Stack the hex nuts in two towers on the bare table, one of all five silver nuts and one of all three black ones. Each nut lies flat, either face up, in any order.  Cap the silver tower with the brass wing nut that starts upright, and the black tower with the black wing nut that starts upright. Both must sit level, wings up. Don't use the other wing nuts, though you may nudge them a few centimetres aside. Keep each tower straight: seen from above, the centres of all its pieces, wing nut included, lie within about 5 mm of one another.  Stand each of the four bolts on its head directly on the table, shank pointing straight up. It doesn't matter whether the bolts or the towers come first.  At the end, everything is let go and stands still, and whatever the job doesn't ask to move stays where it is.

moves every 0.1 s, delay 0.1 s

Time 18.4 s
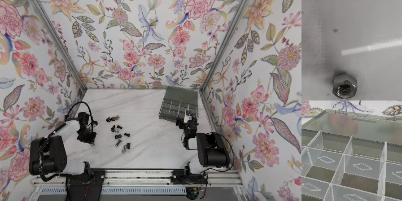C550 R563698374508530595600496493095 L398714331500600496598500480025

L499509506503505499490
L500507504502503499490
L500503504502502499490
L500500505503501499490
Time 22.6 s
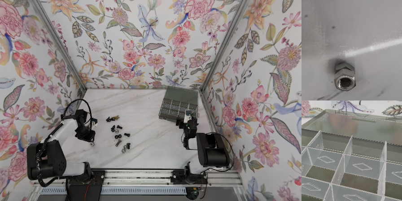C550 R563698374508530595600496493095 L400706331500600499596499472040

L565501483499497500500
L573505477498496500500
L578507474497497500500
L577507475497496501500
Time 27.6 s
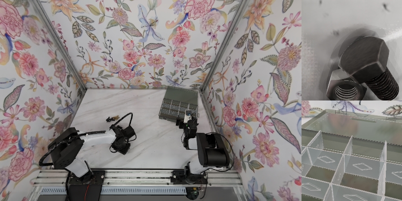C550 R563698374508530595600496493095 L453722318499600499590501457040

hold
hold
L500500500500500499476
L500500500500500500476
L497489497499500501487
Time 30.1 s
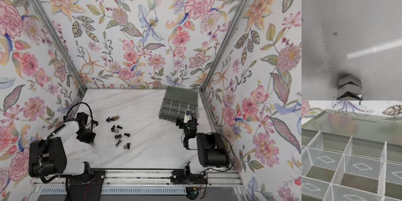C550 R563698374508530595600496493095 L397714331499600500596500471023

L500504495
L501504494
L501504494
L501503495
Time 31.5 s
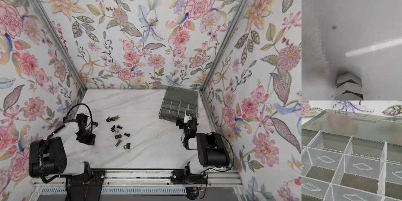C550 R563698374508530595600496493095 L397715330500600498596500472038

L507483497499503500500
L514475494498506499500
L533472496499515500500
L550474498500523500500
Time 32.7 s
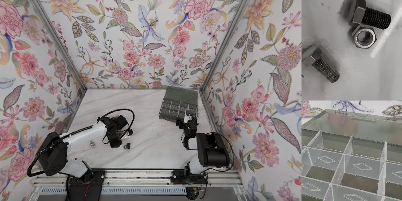C550 R563698374508530595600496493095 L446707324499600499540500408039

L525511502501509499500
L514512503501505500500
L508511503
L505510501500501500500
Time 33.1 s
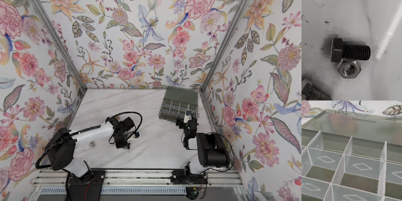C550 R563698374508530595600496493095 L453709325499600500530500405039

L502508499
L501507498
L502506498
L501506498
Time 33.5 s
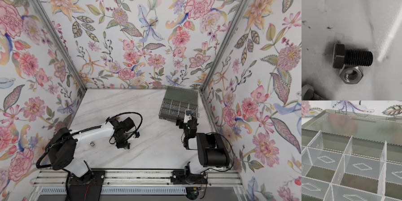C550 R563698374508530595600496493095 L454710325500600501530501405039

L501505498
L501506498
L501505498
L501502499
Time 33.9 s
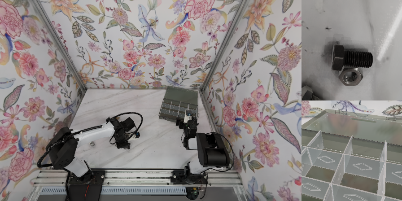C550 R563698374508530595600496493095 L454711325500600500530500405039

hold
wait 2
L502508502501500499500
L505516503
L504522502
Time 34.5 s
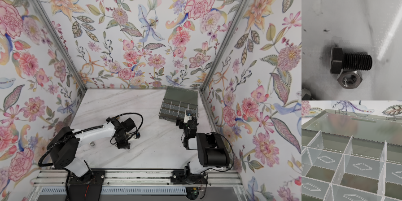C550 R563698374508530595600496493095 L454712325499600500530500404039

L503524502
L502519502
L502515502501500499500
L501509502
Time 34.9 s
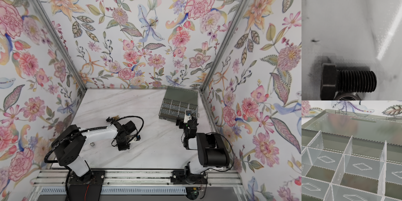C550 R563698374508530595600496493095 L454720324498600499529499404039

L500507501
L500504500
L500502500
hold
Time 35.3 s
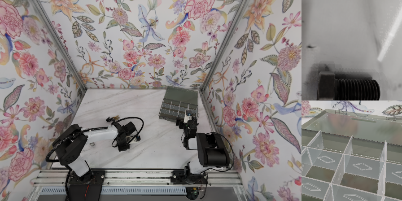C550 R563698374508530595600496493095 L454722324499600499529500404039

hold
hold
hold
L500500500500500500478
L500500500500500500478
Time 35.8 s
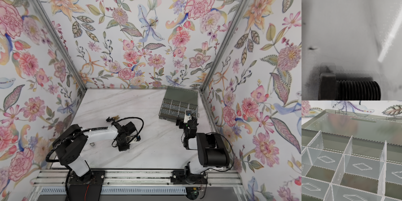C550 R563698374508530595600496493095 L454722325499600500529500404039

L497489497499500501488
L493477494497500503491
L489465496498496502491
L487454500500493500491
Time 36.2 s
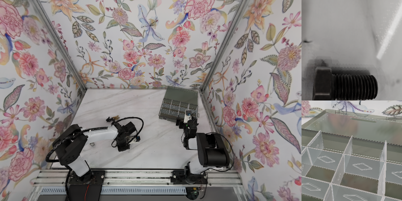C550 R563698374508530595600496493095 L453721323497600498529499404026

L471456505502483498490
L453464508502474498490
L430478507501464500490
L416490503499460501490
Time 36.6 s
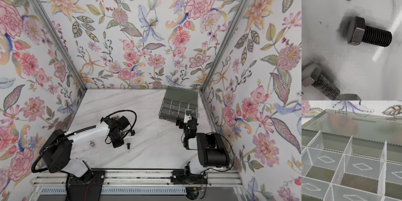C550 R563698374508530595600496493095 L444709326500600500545500411026

L409496501498457501490
L410496502499457501490
L420496504500462500490
L428496504501466500490
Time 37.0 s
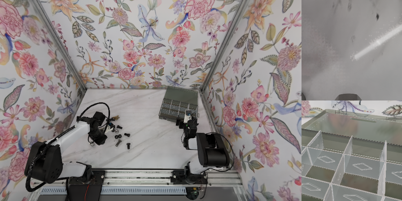C550 R563698374508530595600496493095 L418709328500600499580499440026

L448498503501477501490
L464501503501484501490
L483505504501494501490
L490509504501498501490
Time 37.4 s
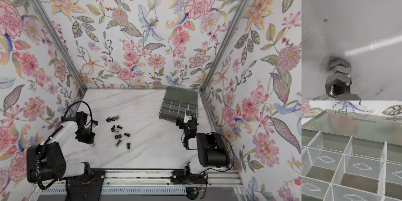C550 R563698374508530595600496493095 L398709329501600498596499471026

L495509502
L496508499
L496503500
L496500502
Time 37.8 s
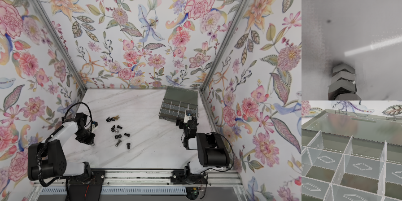C550 R563698374508530595600496493095 L398712329501600498596498471026

L496499502
L496498502
L496498501
L496498501
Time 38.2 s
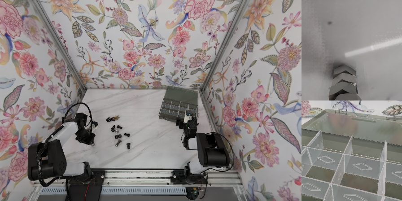C550 R563698374508530595600496493095 L398712329501600499596499471026

L497499501
L498499501
hold
hold
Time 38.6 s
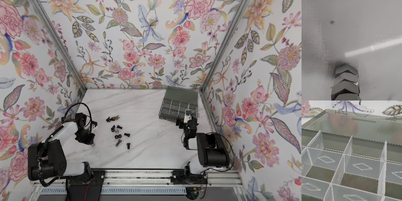C550 R563698374508530595600496493095 L397712329501600499596499471026

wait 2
L500500500500500500517
L500501500500500500517
L500496500500500500512
L500492500
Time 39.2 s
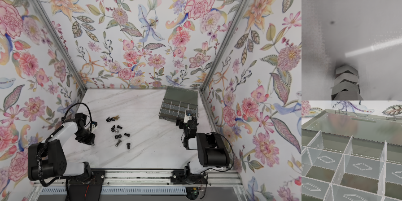C550 R563698374508530595600496493095 L397712329501600499596499471042

L500481500
L500470501
L500468501
L500472497
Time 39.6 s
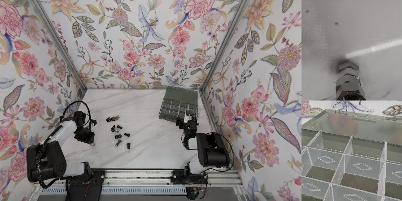C550 R563698374508530595600496493095 L397709330501600500596499471042

L501484493
L502492492497500499500
L502496494
L501496497
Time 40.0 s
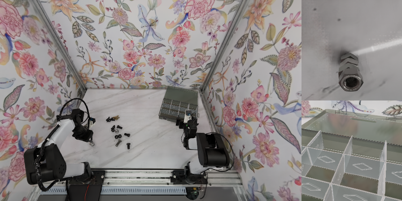C550 R563698374508530595600496493095 L397703330501600500596500471042

L501496498
L501496498
L501497499
L500497501
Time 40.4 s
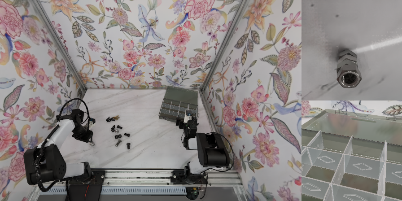C550 R563698374508530595600496493095 L397702329501600499596499471042

L500498501
hold
hold
hold
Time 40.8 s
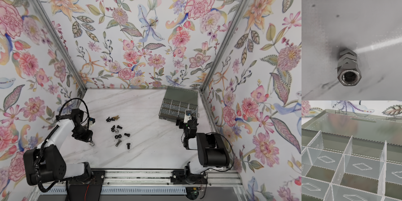C550 R563698374508530595600496493095 L397702330501600500596499471042

L507500502499489500500
L514500504497478500500
L533500510494460500500
L550502514491447499500
L568504519488435498487
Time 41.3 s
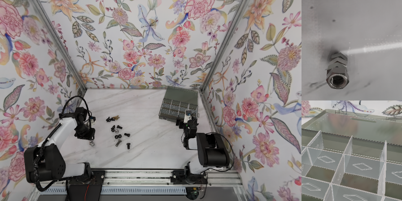C550 R563698374508530595600496493095 L401701331501600499599499485042

L577504521486426497487
L584503525485422494493
L589503527485420492500
L588505527486424490500
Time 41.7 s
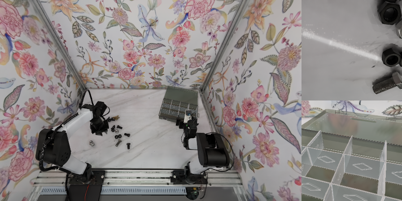C550 R563698374508530595600496493095 L425700341507599491590498544029

L586507527487429489500
L569513521490444491500
L550519516493458493500
L527523507494475496500
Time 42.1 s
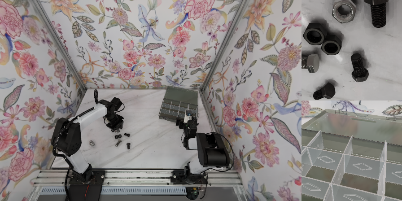C550 R563698374508530595600496493095 L449701349521597491551497586029

L513524502496487498500
L505524496495493500500
L502523492494496501500
L501519492494497501500
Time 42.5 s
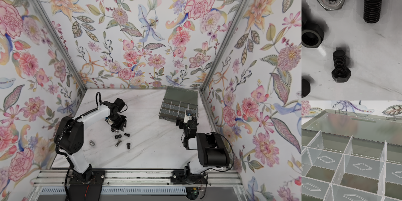C550 R563698374508530595600496493095 L454705351525597494538496593029

L501516492495498501500
L501515491495499501500
L501515491495499501500
L501514491495499501500
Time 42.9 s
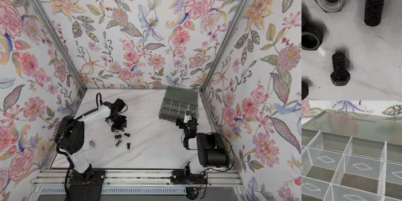C550 R563698374508530595600496493095 L454706351525597494537496593029

L501514491495499501500
L501512492495499501500
L501507495497499501500
L502503497
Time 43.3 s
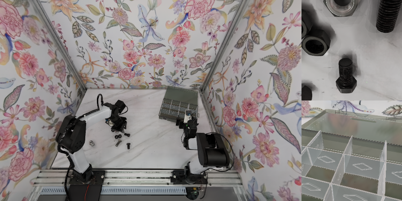C550 R563698374508530595600496493095 L453708350524597491536499593029

L501500499
hold
hold
hold
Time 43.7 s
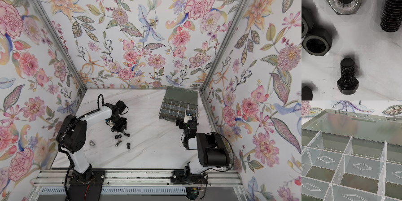C550 R563698374508530595600496493095 L454709349524597491535500594029

L502509502501501499500
L504518504502501499500
L504526503
L504529502
L503524502501501499500
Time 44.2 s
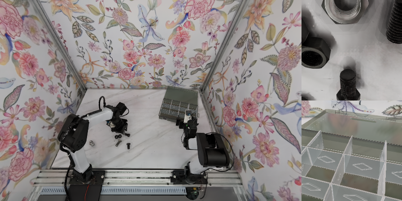C550 R563698374508530595600496493095 L454715349524597490536501593029

L502519503
L501513503501501499500
L500509502
L500505502
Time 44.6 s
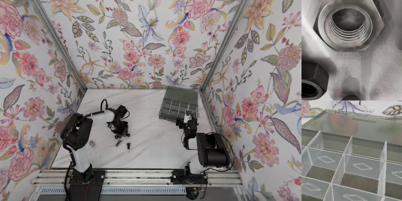C550 R563698374508530595600496493095 L454721348524597490536501593029

L500503501
L500502501
L499502500
L499502500
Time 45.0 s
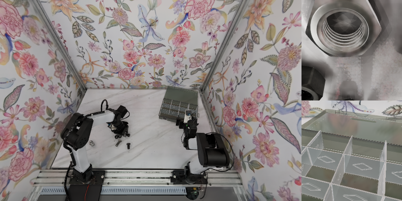C550 R563698374508530595600496493095 L455721349524597490536500593029

L499502500
hold
hold
hold
hold
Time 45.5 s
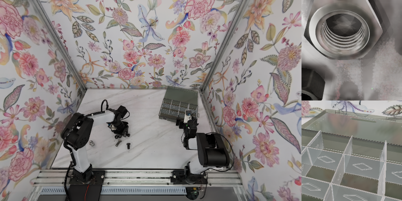C550 R563698374508530595600496493095 L455722349524597490536500593029

hold
R497504495497502500500 L500500500500500500480
R494508490495504500500 L500500500500500500480
R480511478491504500500 L497488496499500501490
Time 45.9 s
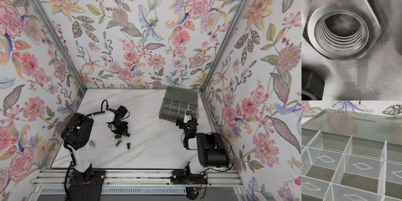C550 R562698373508531595600495493095 L455722349524596490537500593017

R470513468489506501500 L493475492497500503495
R456512458487506501500 L486461497498500508495
R451513453486507500500 L481447506502501512495
R449514450486507499500 L467441528511502521504
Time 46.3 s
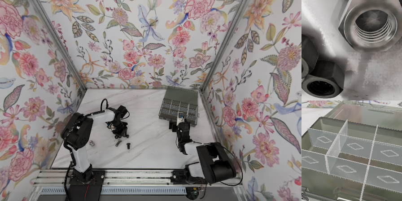C550 R549698367505536593600496496095 L453720346522596485537506593015

R451514451486508498500 L452443541516502530500
R451509455487508498460 L435456553520501540500
R450502458490508498460 L425469561521501548500
R450503458490507498465 L420482564521500552500
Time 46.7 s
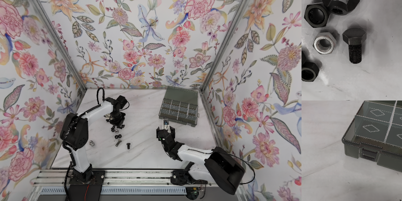C550 R523699352497547588600497505075 L446705359502600500538499592015

R450506457489506496484 L420487566521500554500
R450506457489505495492 L421481569523501554500
R449504457490505495500 L424473575527501554500
R448503458491504495500 L427471580530501553500
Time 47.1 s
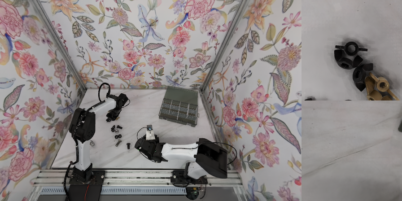C550 R494698336492558581599500510040 L423706379453586518540503592015

R448502458492503495500 L430471582531501553500
R451504463493502495500 L434478576530499551500
R453507466494501495500 L437482569529497549500
R467514475495501495500 L448493548523496540500
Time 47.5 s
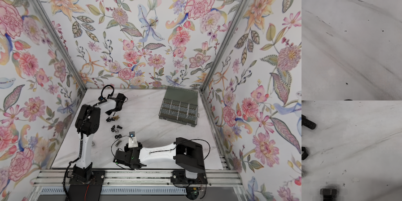C550 R473698324489564576599502513040 L405708399425557535543501590015

R478519482496500496500 L458499533517496532500
R495521490498501495500 L474499520513496521500
R501519496499501495500 L486498511510495513500
R503514498500501496500 L493496505508496507500
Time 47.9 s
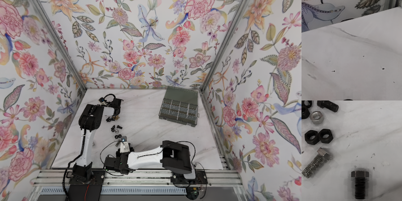C550 R461703318489567573599502514040 L391716410413525541544505590015

R504510498501501496500 L495498501505496504500
R504507499501500497500 L495498500504497503500
R505507499501500496500 L495498499503497503500
R505506499501500496500 L496498499503497502500
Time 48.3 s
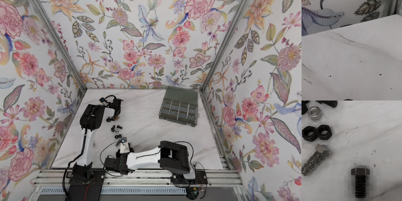C550 R461705318489568573599502513040 L391716411412521542543503590015

R506507499501500495500 L496498498503497502500
R507507499501500495500 L496498498502497502500
R507507499501500495500 L495498498502497502500
R506506499501500496500 L496498498502497502500
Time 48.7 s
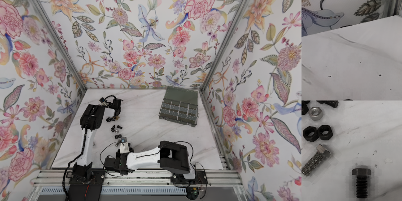C550 R460705318489568573599502513040 L391716411411521541543503590015

R506504499501500496500 L496498498502497502500
R506502500501501497500 L497498499
R505501501 L497498499
R503500501 L498498500
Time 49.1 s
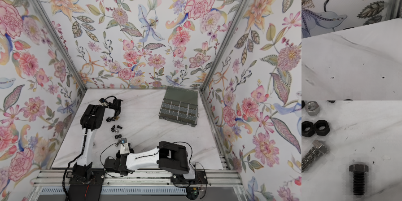C550 R461707317490568573599499514040 L390716411410518540541502591015

R501499501 L499498501
R501498501 L501498501
R500498501 L501498501
R499498501 L502498501
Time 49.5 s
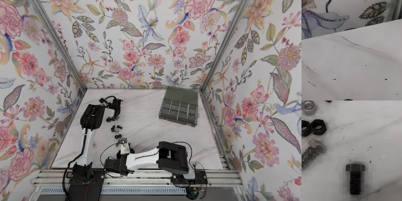C550 R462707317492568573599498513040 L389716410410518539540502591015

L501498501
L501498501
L501498501
L501498501
L501498501
L501498501
L501498501
L501498501
L501498501
L501498501
R496501508500499501500 L501499501500500500521
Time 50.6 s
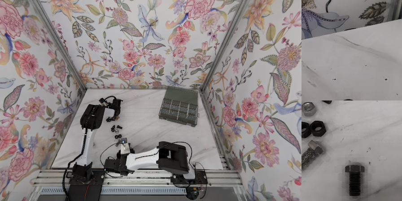C550 R462707317492567573599498513040 L389716410410518539540502591015

R492504515500498502500 L500500500500500500521
R492512522 L500496500500500500513
R494520526500500502500 L499493498
R499528519 L499478498
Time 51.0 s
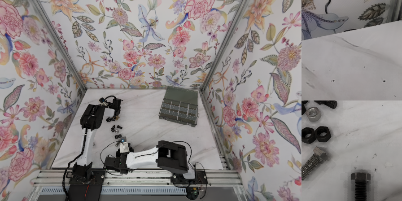C550 R460707321490566574599500513040 L389715411410518539540502592035

R500530509 L499463499
R499527502498499500500 L500455499
R499523501 L500451500
R499518501 L500463500
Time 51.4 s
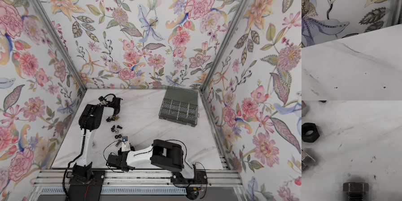C550 R461715324492566575599498512040 L389712410410518539540504591035

R501515500498499500500 L500477499
R501510500 L499487498
R501508500 L499490498
R501506501 L500489499
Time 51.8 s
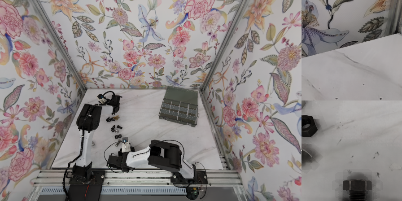C550 R461719324492566575599498512040 L389705411410518539540503592035

R501505500 L500489499
R501506500 L500489499
R501506500 L500490500
R501505500 L500495500
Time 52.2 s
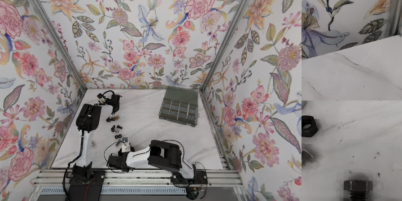C550 R461719324492566575599498513040 L389703411410518539540502592035

R502505500
R501503501 L500504499
R501502501 L499504499
L499504499
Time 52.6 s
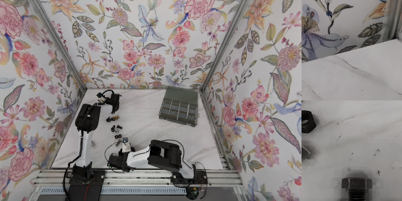C550 R461720324491567573599498513040 L389701411410518539540501592035

L499504499
L500504499
L500503500
L500502500
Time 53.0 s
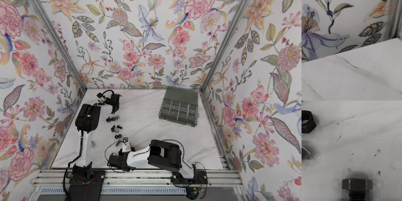C550 R461720324491568573599498513040 L389702411410518539540502592035

L500502500
L500502500
L500502500
hold
L500502500
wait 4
R500502500
R500504500
R500506500
R500507500
R499507500
R498507500
